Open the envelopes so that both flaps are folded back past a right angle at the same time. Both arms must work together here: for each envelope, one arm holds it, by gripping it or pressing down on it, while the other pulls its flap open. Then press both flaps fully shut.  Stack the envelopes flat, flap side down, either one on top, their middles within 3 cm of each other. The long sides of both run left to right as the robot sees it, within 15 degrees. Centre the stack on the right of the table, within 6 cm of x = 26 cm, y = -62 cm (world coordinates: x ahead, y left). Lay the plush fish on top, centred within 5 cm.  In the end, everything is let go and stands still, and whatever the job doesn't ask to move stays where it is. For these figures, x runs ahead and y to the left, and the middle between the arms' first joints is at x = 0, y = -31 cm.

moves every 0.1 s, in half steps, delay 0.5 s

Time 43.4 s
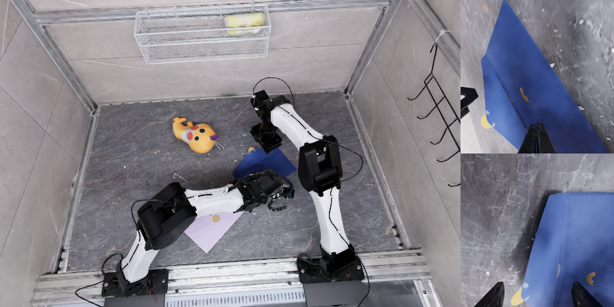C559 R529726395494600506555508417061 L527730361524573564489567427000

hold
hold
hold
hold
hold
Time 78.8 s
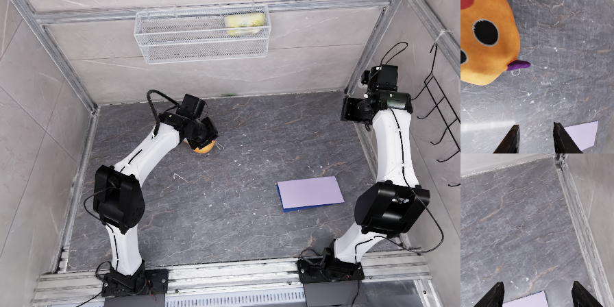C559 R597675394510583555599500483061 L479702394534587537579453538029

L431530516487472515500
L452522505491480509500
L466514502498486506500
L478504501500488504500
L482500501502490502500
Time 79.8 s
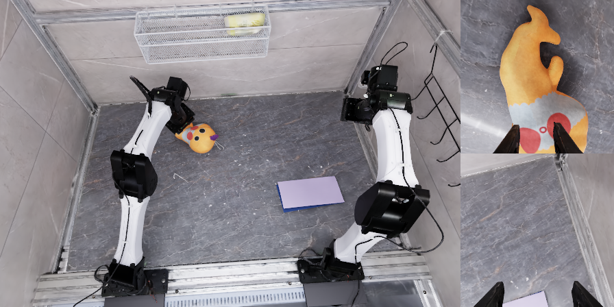C559 R597675394509583555599500483062 L454713410505595530570475567029

L488486503504494500500
L492484502
L498484500
L500484500
L502482500
L502486500
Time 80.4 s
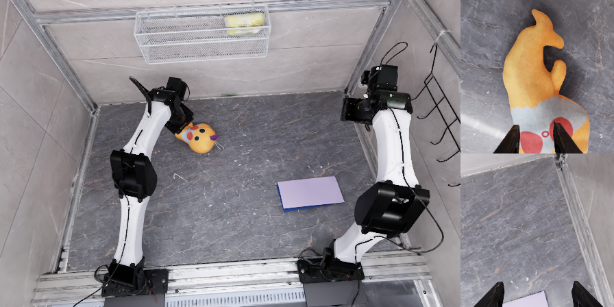C559 R597675394509583555599500483062 L453713411504595530568475569029

L502494500
hold
L502506500
L500506500
L500506500
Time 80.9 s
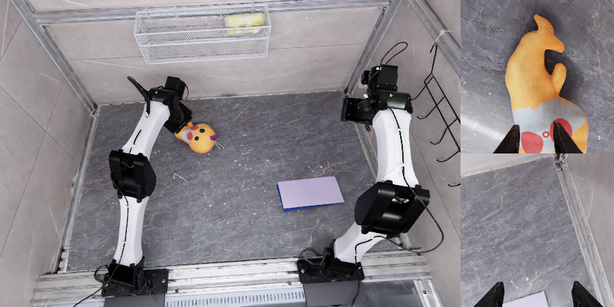C559 R597675394509583555599500483062 L452711411504595532567474570029

L502506500
L500506500
L500506500
L500506500
L500506500
L500532506498496500540
L499558514498494500540
L499586524498494502540
L500600530498496502522
L500602534500496502512
L500598532
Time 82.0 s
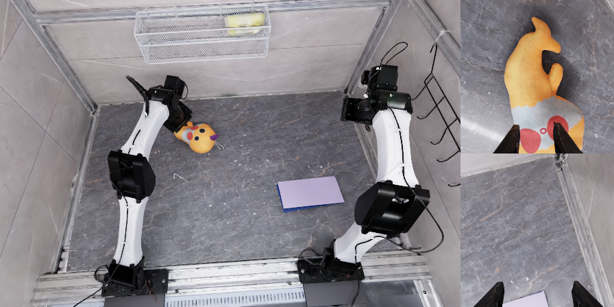C559 R597675394509583555599500483062 L452711411504595532567473569048

L499570522
L497542516
L495526510
L494522506
L494524502
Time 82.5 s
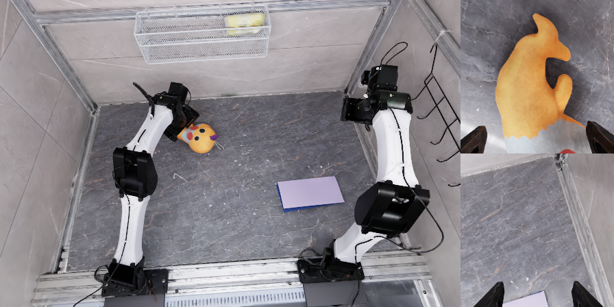C559 R597675394509583555599500483062 L453724415503595532566474571089

L494524502
L494524500
L496522498
L498516496
L500506498
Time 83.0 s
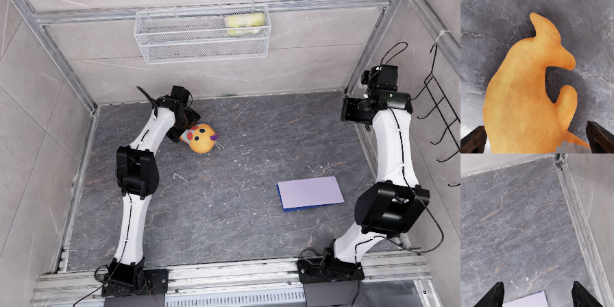C559 R597675394509583555599500483062 L453727417503594533566473570089

hold
hold
hold
L500498498498500500493
L500496498498500500493
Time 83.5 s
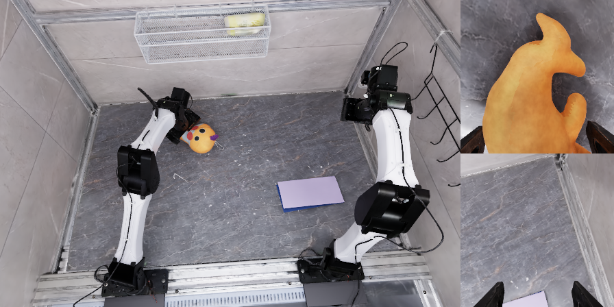C559 R597675394509583555599500483062 L452730417502595532565474571089

L500496498498500500486
L500494500500500500486
L500494500500502500486
L500492500500502500486
L499464490500502498493
L497436480500502498493
L512412463504506498493
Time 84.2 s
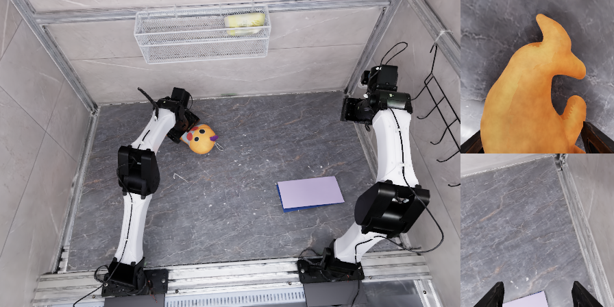C559 R597675394509583555599500483062 L452730417502595532565475572074

L529388446506512496490
L570380434514532495490
L608382435523550491490
L646400433527566490490
L662418436529572488490
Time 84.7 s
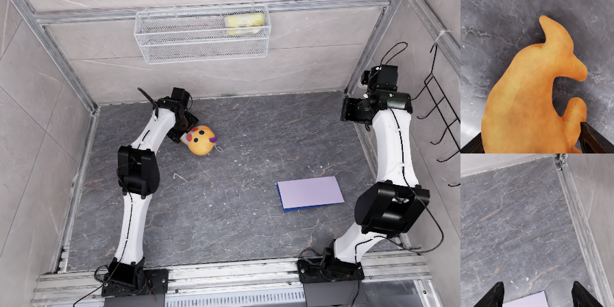C559 R597675394509583555599500483062 L451729413501596527565479573073

L662428440529572488490
L658428442529572488490
L656424441531572484490
L656422439533572482490
L656424434533572480490
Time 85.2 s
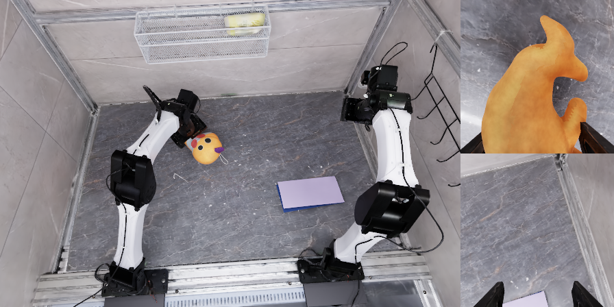C559 R597675394509583555599500483062 L468717399509595529581476553073

L660424434533572480490
L661426432531572480490
L659428432531572478490
L654430435531570478490
L654432441532568476490
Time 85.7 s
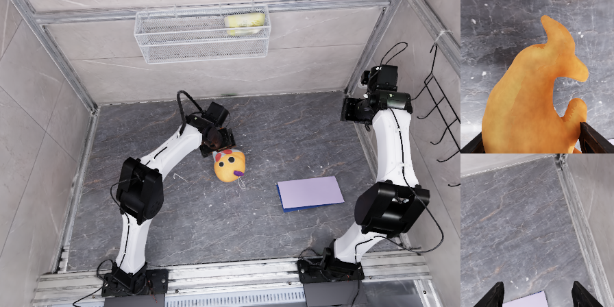C559 R597675394509583555599500483062 L496715385525592530595470513072

L650442447530564476490
L646458445528562476490
L640468441523562477490
L640466439523562477490
L640460441526562476490
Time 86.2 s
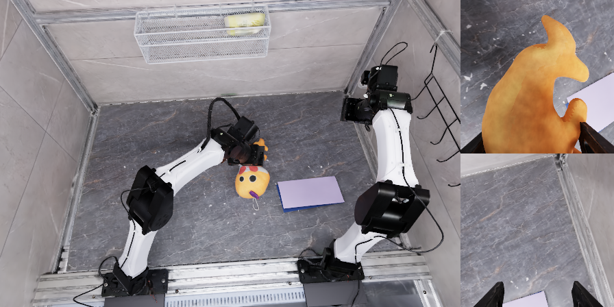C559 R597675394509583555599500483062 L523710371542587526589465470072

L638458440526562474490
L621470451521552477490
L606482464517542479490
L579502481511528485490
L561516492507518488490
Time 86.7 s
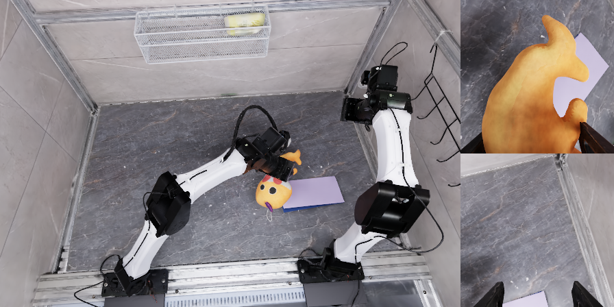C559 R597675394509583555599500483062 L550710359557581516568465436072

L542516495505514488490
L534510496503512488490
L530492494505510486490
L530486494505510484490
L528484494505510484490
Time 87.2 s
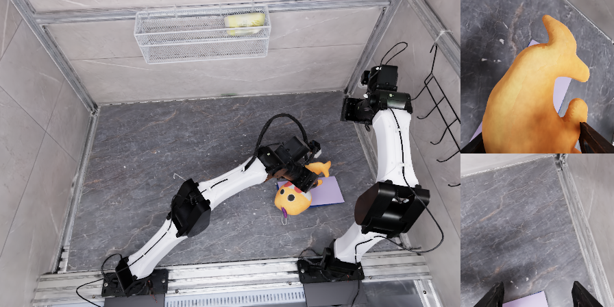C559 R597675394509583555599500483062 L565715355563577511554467423072

L526486494505510486490
L522488493505510488490
L523488491505510488490
L523486491505510488490
L521488491505510488490
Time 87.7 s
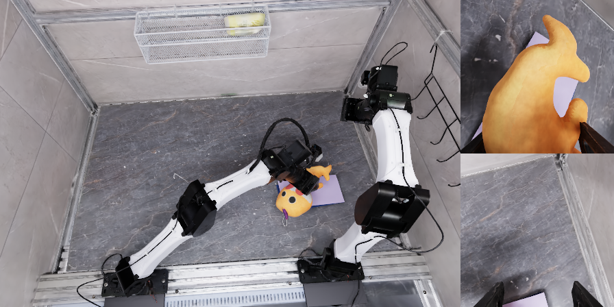C559 R597675394509583555599500483062 L566719355563577510554466423072

L518488493505508490490
L512490497502504494490
L506488498
L504490500
L502492500
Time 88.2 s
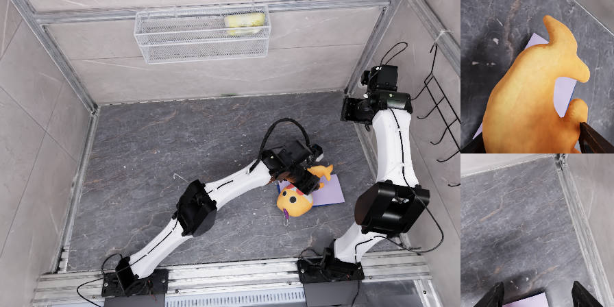C559 R597675394509583555599500483062 L568719355565576509551465422072

L502492500
L502492500
L502492500
L502492500
L500494500
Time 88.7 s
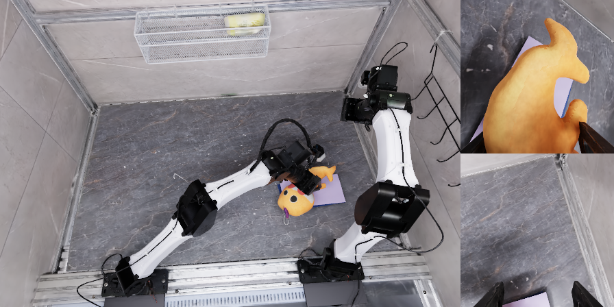C559 R597675394509583555599500483062 L569719355567574509549465420071

hold
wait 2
L498500500500500500519
L500500500500500500519
L500498500500500500513
hold
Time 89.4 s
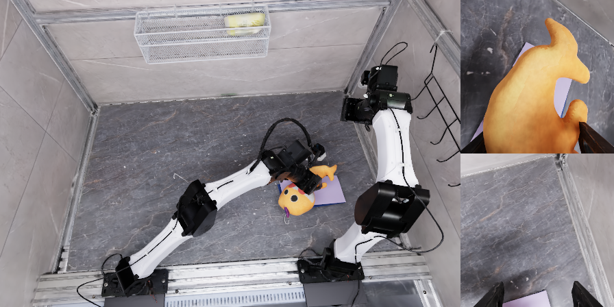C559 R597675394509583555599500483062 L569718355567573509549465420071

L490484499
L482472497
L466452494
L452432493
L437406486
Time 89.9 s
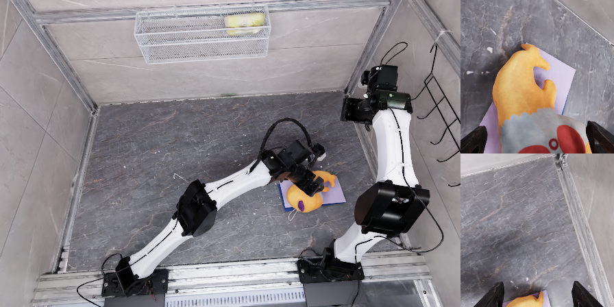C559 R597675394509583555599500483062 L569717355567573509549465420089

L427386489504502494500
L405390482504502494500
L389402475502502494500
L374416460
L371422452502502494500
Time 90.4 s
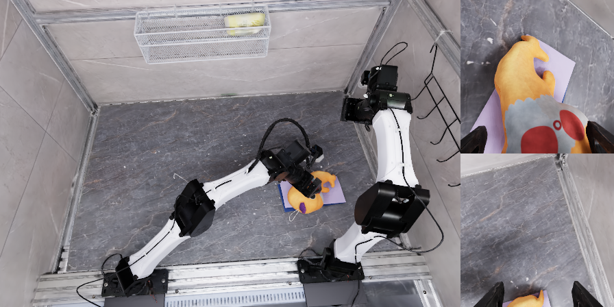C559 R597675394509583555599500483062 L564713352565576508550465421089

L414438467504502492500
L457454483507502490500
L490478499504504492500
L492502500
L492502498
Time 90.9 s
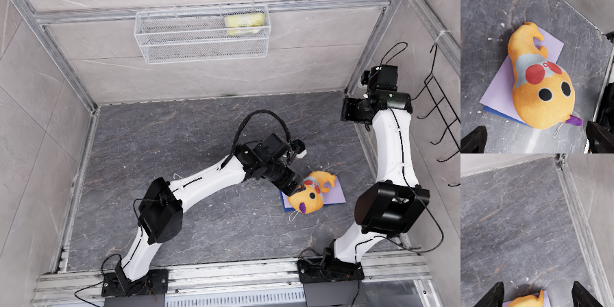C559 R597675394509583555599500483062 L543700346564576507551465421089

L490502499
L492500500
L494494502
L498488500
L498488500
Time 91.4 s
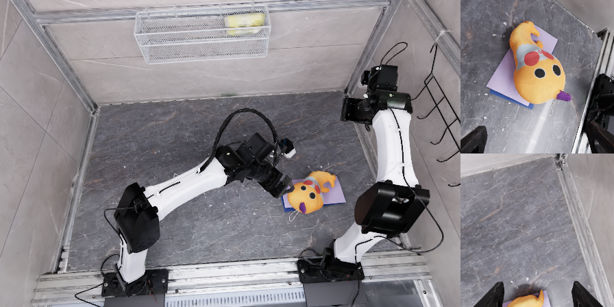C559 R597675394509583555599500483062 L539694344567574509549465420089

L498488498
L498490500
L500494500
hold
hold
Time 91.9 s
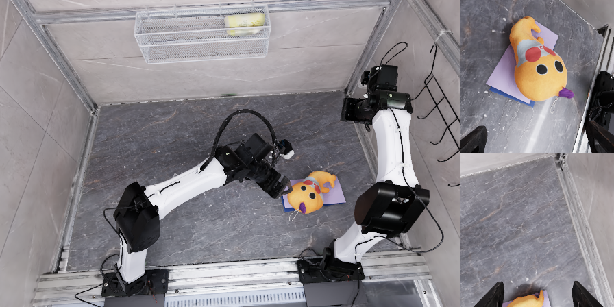C559 R597675394509583555599500483062 L538695344567574508548465420089

hold
hold
hold
hold
hold
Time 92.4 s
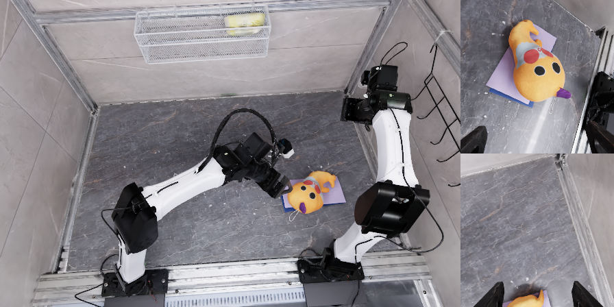C559 R597675394509583555599500483062 L538693344567573508548465420089

hold
hold
hold
hold
hold
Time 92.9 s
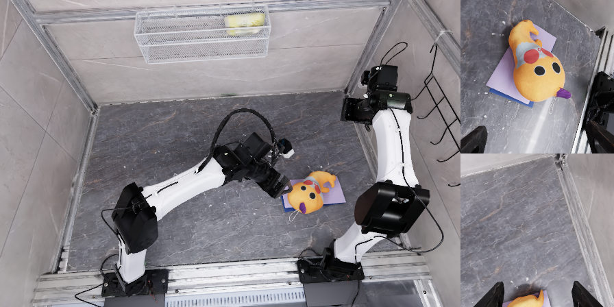C559 R597675394509583555599500483062 L538693344567573508548465420089

hold
hold
hold
hold
hold
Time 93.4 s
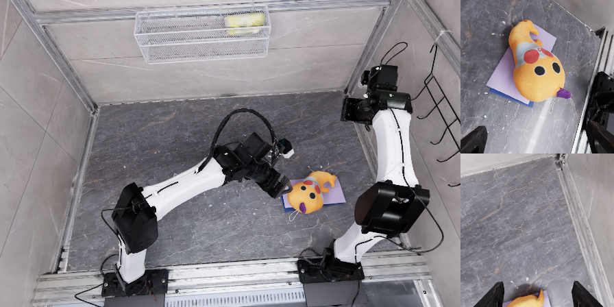C559 R597675394509583555599500483062 L538693344567573508548465420089

done
